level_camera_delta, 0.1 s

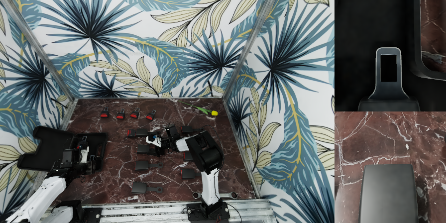R -77 866 397, -89 46 -1, 0 2 100, 66. L -393 858 288, -3 88 47, 100 0 6, 64. Camera 894, 3 79 61, 100 -4 0

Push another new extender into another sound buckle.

R495507498501500500501 L500507502499499501500
